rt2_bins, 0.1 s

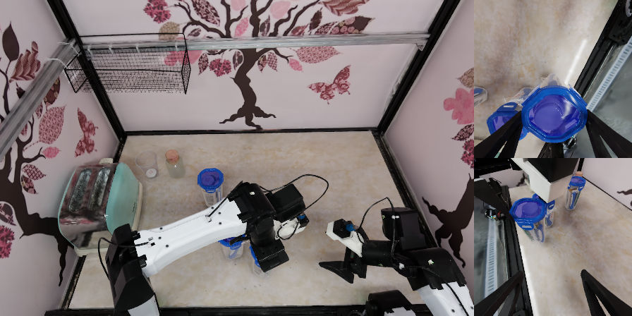R 139 -168 188, 32 75 -58, 92 -39 0, 83. L 145 -12 189, 4 -16 -99, -94 -35 2, 86. Camera -125 51 882, 64 1 -77, -1 -100 -2

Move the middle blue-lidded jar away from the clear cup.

0 128 128 128 128 128 128 27 135 122 128 128 128 128 45
